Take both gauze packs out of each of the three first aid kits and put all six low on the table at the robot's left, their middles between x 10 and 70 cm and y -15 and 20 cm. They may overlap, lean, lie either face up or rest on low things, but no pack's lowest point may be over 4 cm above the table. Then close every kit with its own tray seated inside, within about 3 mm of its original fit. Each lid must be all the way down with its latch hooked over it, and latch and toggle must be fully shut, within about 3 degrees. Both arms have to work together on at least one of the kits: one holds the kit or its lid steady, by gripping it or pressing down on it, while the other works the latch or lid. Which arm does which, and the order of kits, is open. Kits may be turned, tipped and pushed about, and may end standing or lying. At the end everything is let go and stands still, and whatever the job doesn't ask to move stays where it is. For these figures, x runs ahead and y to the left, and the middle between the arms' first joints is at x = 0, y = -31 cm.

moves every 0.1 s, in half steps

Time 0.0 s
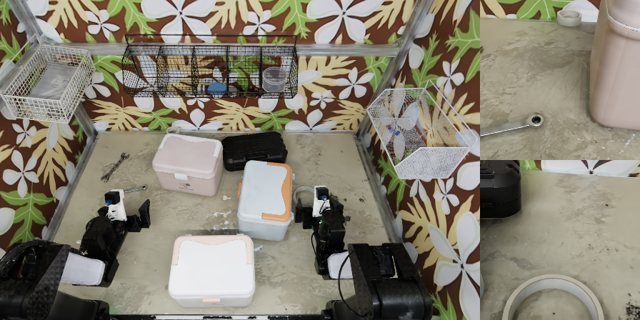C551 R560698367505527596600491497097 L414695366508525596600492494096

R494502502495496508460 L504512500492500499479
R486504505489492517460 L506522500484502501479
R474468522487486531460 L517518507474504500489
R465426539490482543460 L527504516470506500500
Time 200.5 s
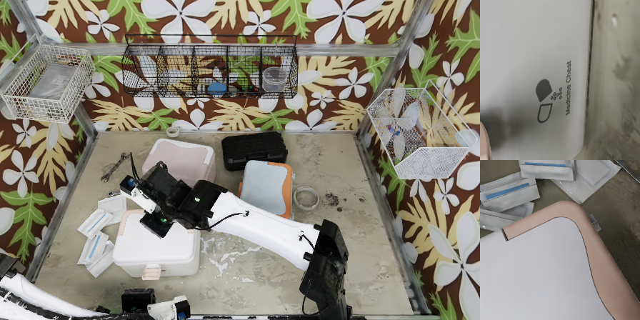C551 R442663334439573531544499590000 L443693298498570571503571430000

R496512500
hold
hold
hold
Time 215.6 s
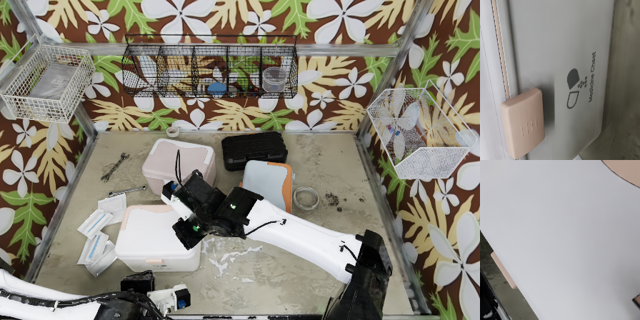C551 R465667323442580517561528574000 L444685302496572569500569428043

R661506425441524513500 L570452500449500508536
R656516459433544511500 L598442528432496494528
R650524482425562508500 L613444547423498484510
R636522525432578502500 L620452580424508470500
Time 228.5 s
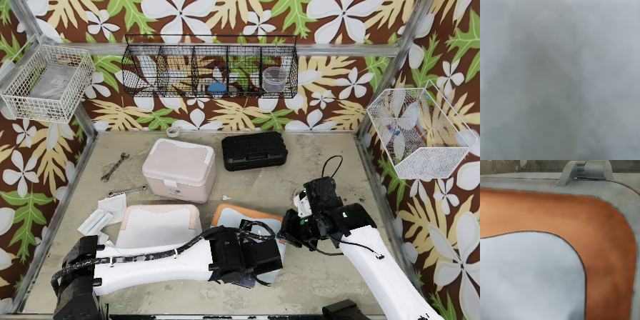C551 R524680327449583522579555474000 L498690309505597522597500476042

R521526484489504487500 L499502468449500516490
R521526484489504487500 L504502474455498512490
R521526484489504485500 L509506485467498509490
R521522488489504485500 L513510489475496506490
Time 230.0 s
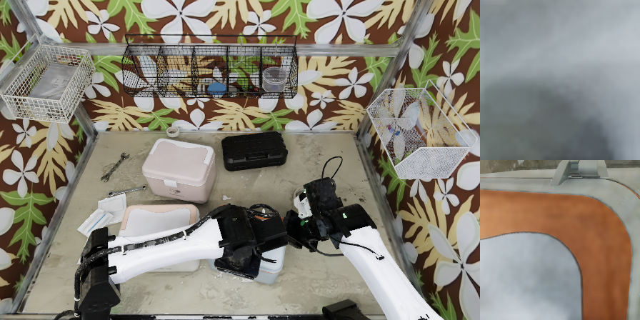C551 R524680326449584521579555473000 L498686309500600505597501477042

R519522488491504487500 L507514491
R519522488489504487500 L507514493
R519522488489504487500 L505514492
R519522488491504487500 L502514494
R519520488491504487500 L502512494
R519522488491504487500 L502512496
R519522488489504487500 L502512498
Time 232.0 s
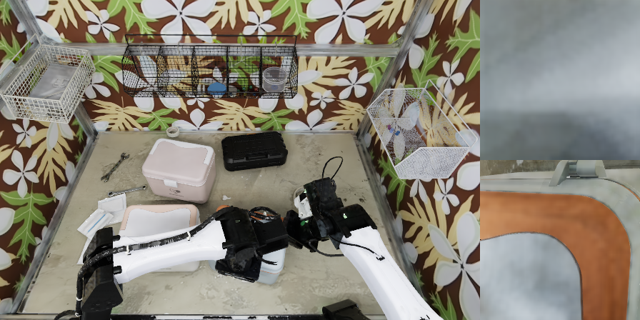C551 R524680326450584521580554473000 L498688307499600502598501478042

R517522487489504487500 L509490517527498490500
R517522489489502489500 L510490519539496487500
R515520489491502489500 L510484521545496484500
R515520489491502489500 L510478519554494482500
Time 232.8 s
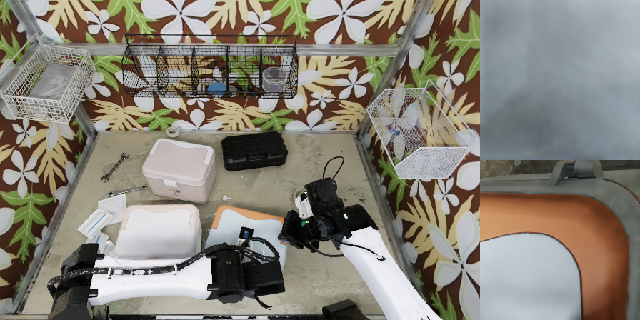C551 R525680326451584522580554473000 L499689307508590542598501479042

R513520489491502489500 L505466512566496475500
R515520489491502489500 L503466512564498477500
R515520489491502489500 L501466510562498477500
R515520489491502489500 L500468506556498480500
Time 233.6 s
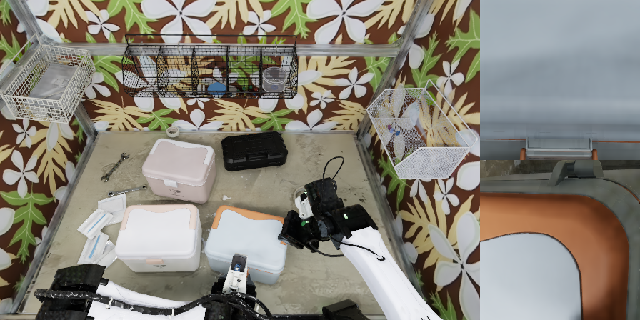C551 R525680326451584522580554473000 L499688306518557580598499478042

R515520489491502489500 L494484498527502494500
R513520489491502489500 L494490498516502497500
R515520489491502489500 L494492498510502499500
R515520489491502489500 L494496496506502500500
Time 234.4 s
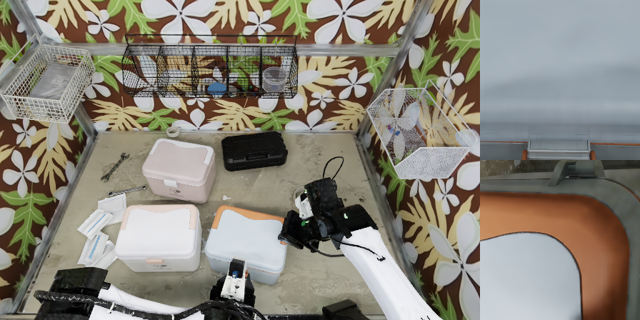C551 R525680326451584521580554473000 L499687306520550584597498478042

R515520489491502489500 L494496496
R515520489491502489500 L494498496
R515520489491502489500 L494498496
R515520489491502489500 L494498496
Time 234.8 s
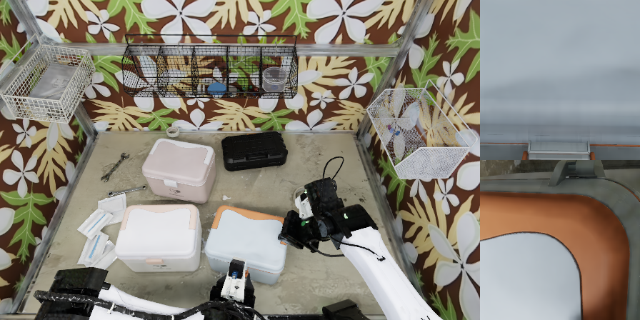C551 R525680326451584521580554473000 L499687306520549585597498477042

R515520489491502489500 L494500496
R513520489491502489500 L494500496
R513520489491502489500 L496498496
R515520489491502489500 L496498496
R515518491491502489500 L496498496
R515520491491502489500 L496498498
R515520491491502489500 L496500498
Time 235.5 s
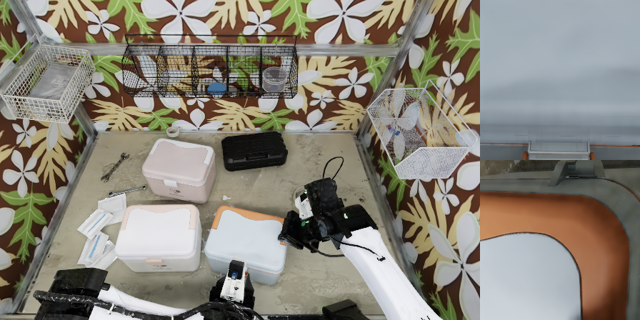C551 R525680325450584521580554473000 L499687306521548585597498477042

R515520491493502489500
R515520493493502489500
R515520493493502489500
R515520493493502489500
R515520493493502487500
R514518495493504487500 L500500500500500502522
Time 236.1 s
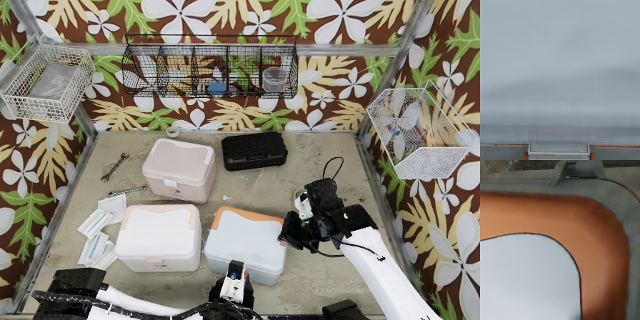C551 R524680325450584520580554473000 L499687305521549585597498477046

R514518495493504487500 L500502500500500502522
R514514495493504487500 L496504502496500506515
R512508497491506487500 L493508509493496507500
R512496495489506487500 L490500503483498513500
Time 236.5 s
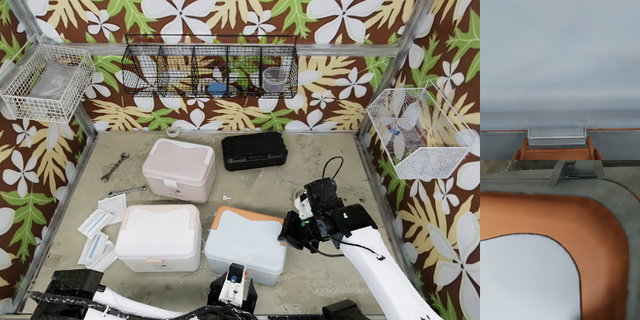C551 R524680325450585519580553472000 L498687303522551583597501474064

R511484493489504487500 L488488499473500516500
R509458493491504489500 L494466500463500513500
R507438493493504491500 L494454502459500513500
R498416496500508506540 L501458510465498509500
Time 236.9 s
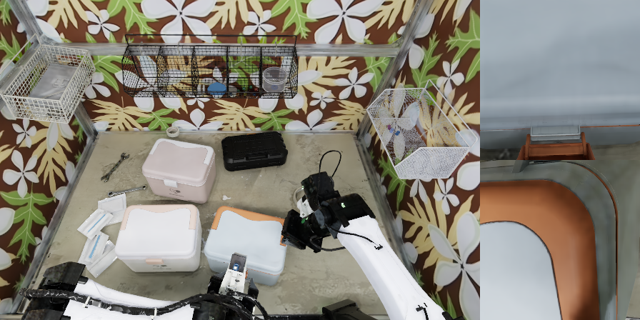C551 R527678323458590511583543466007 L498680302521564574596500473064

R487398507508510521540 L505472516471500508500
R492414501511520537540 L506494525483498507500
R494426496512528551525 L508504531492498503500
R497438488513536559517 L508506525496496500467
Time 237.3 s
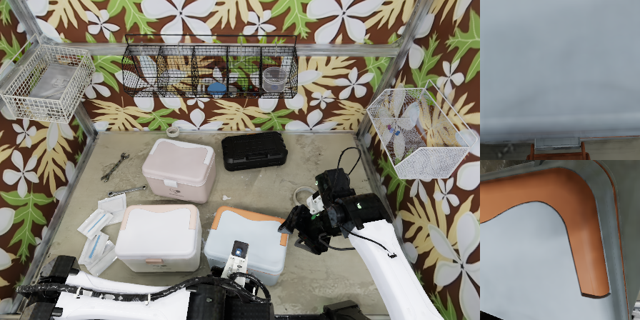C551 R529671321450585517573552456061 L498677305519570568596501472056

R493448481513534563505 L510504521496496498467
R489454487517534566500 L511506517498496496483
R489454493521532566500 L513510515498494494500
R488452497525530564500 L511518513498494494500
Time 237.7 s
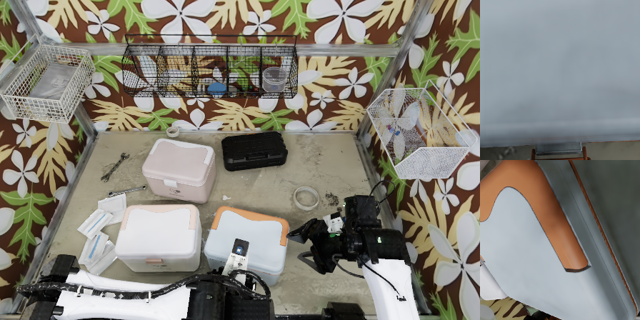C551 R532672316436571531545567441063 L499677305519571568596501472031

R488450499529528563500 L509526513498494494500
R490454501531526557500 L505534508498494496500
R492458501534522551500 L502536504498494498500
R494460505531516537500 L502532498498494496500
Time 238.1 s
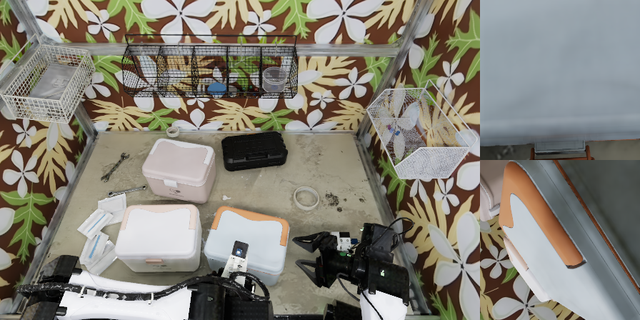C551 R533673314430553549515577438063 L498680305519571568596501472031

R495462508530510525500 L502532496498494496500
R493458509527500514500 L502532498498494496500
R493456509525496510500 L504532500498494496500
R493456511524496506500 L506526504498492498500
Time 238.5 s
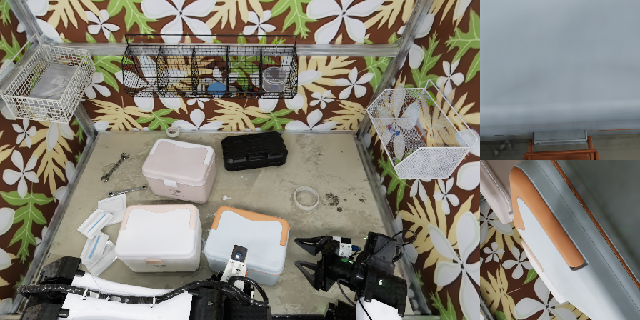C551 R533673314430547554507580440063 L498683304520571568596501472031

R493458509524494504500 L505522506500492498500
R493460509522494504500 L505520506500494498500
R493460509522494504500 L505520506500494498500
R493462507520494502500 L505520506500494498525
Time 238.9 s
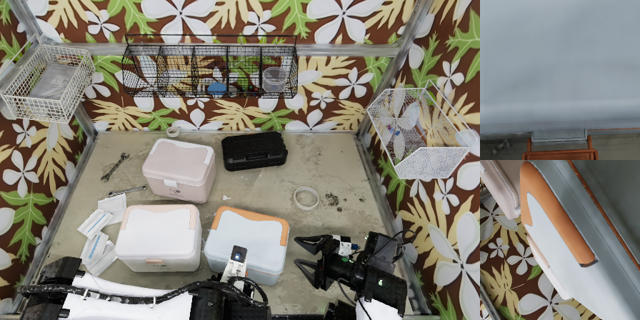C551 R533672315428544554506582442063 L498684304520571568596500472037

R496468506518496499500 L505520508500494500525
R498476504512498499500 L503518506500494500513
R500486504506500498500 L502516506
R500496502 L500510504
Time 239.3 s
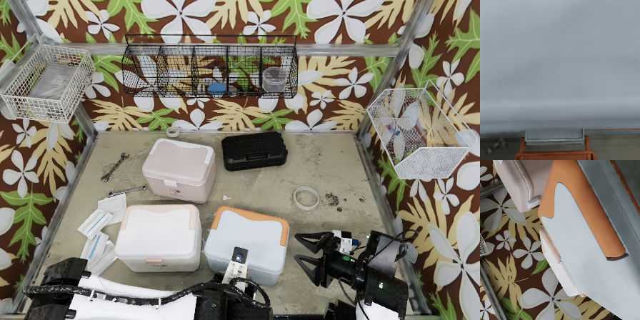C551 R532668316428540556507585448063 L499686304519571568596499474056

L500502504
hold
hold
hold
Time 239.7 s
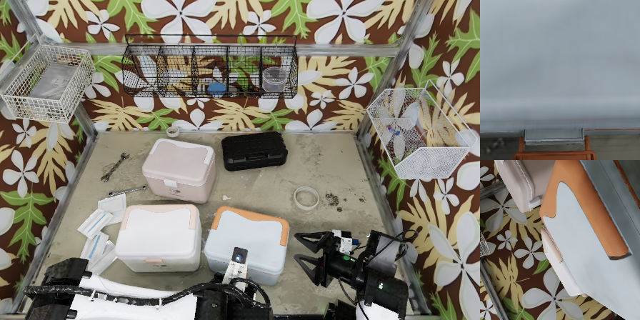C551 R532668316428540556506585448063 L499686304519571568597499474056

hold
hold
hold
hold
hold
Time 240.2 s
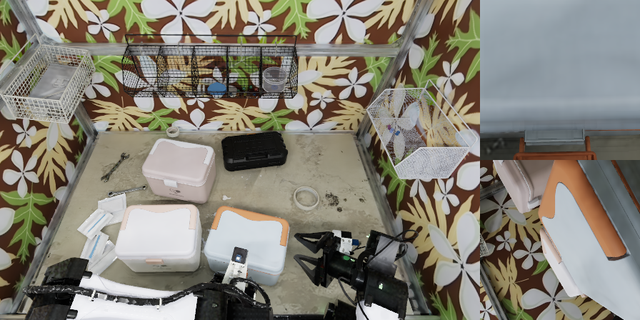C551 R532668316428540556507585448063 L499686304519571568597499474056

hold
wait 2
L500498504
L502500506
L503500510
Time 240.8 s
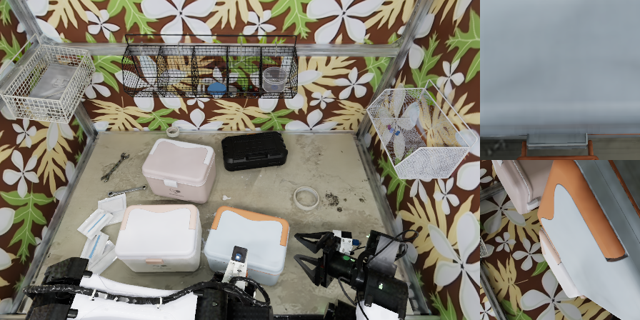C551 R532668316428540557507585448063 L498686305518571568597499475056

L505500514
L505500516500500500500
L507498517
L507500513
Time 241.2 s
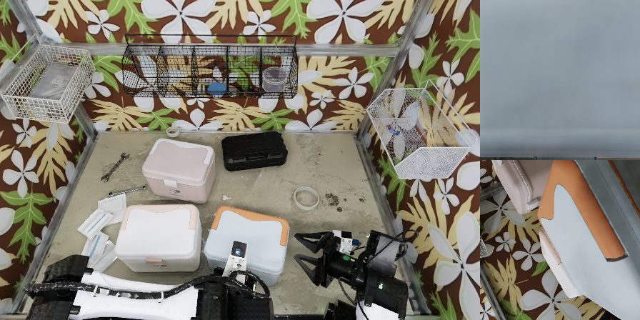C551 R532668316428540557507585448063 L498686308517571568597499477056

L507500509
L508498503
L506500500498502500500
L506500498
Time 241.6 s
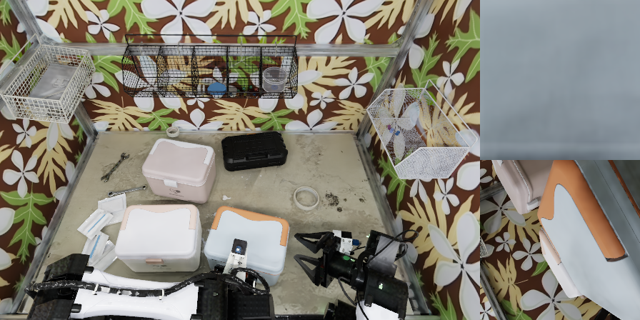C551 R532668316428540557507585448063 L498686309517571569597500477056

L506500498
L506498497
L506496497
L506496497
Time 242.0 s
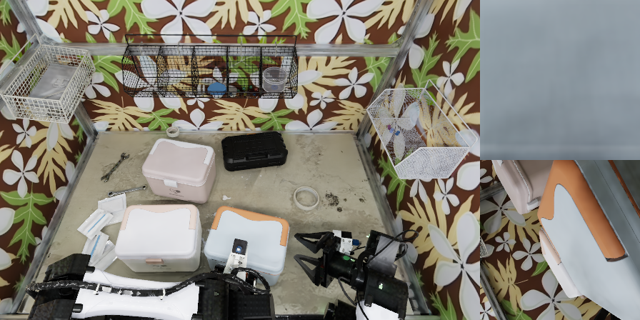C551 R532668316428540557507585448063 L498686309516571569597500477056

L506498497
L504500496
L502500496
hold
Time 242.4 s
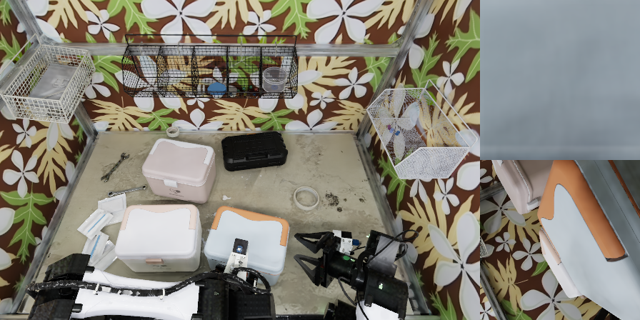C551 R532668316428540557507585448063 L499686309517571568597500476056

hold
hold
hold
hold
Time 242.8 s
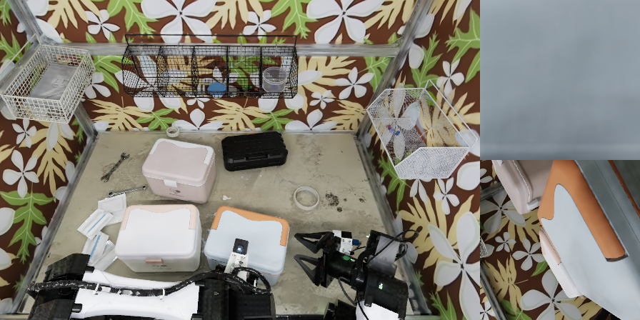C551 R532668316428540557507585448063 L499686309517571568597500476056

L502500502
hold
L502500504
L503500508
L503500510
L503500510
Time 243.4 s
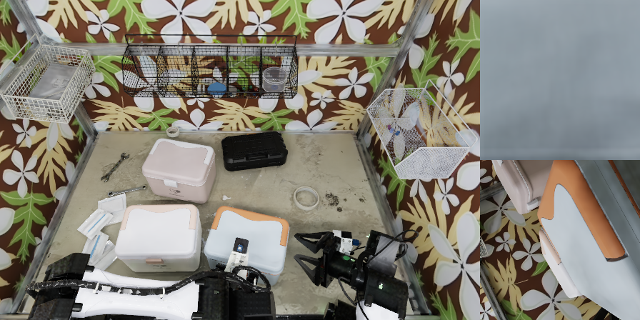C551 R532668316428540557507585448063 L499686310517572568597500476056

L501500508
L502500504
L502500504
L502500506
L502500506502498498495
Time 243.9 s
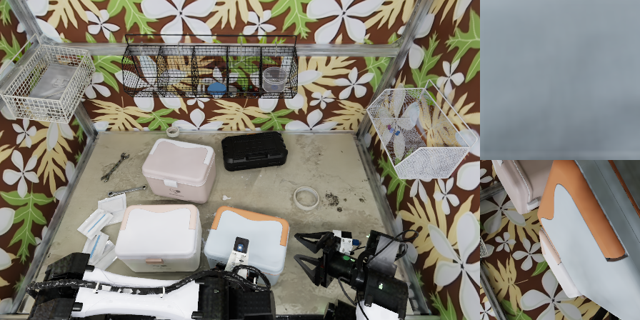C551 R532668316428540557507585448063 L499686310517572568597501475055

L502500504502498498495
L502500504502498498492
L500500504502498498492
L500500504502498498492
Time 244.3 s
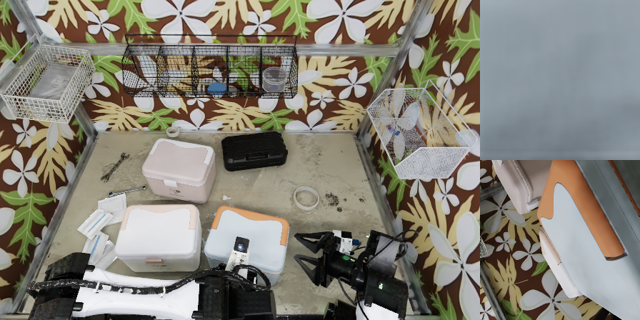C551 R532668316428540557507585448063 L499686310517572567597500476044

L498500504502498500492
L498500504502500500492
L496500504502500500492
L496502502502500502492
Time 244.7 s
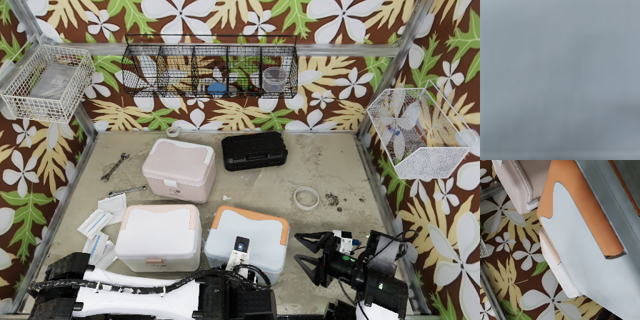C551 R532668316428540557507585448063 L500686310518572568597499476033

L494502502502500502492
L494502502502500502495
L494502502
L494502502
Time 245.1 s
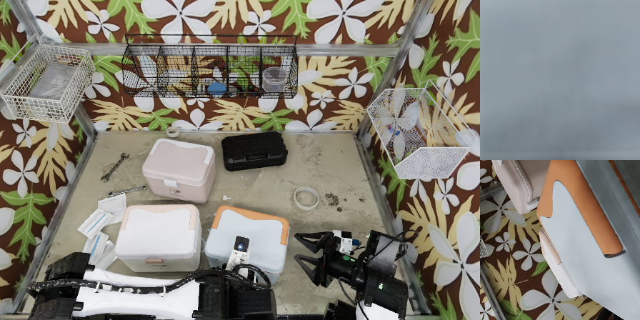C551 R532668316428540557507585448063 L500686310518571568597499476030

L494502500502500502506
L496502500
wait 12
R500500500 L494500498496500504500
R502498502 L492498495494500505500
R502500504 L490490495489502509500
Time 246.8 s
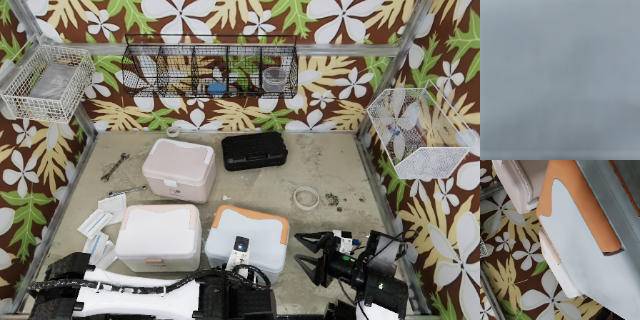C551 R532668316428540557507585448063 L500686311518571568597499476030

R502500504 L486482495483502513500
R500500506 L486468497477502514500
R499500508500498502500 L488458497475502516500
R501500510 L490450501473504514500
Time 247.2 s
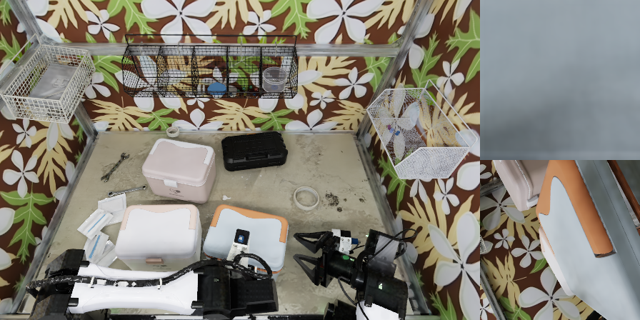C551 R532668316427540556508586449063 L499682311515578561597499477030

R503502510 L494446505475504514500
R503504510 L499448508477504512500
R501504510 L505450512481504509500
R501506508 L507460513488504505500
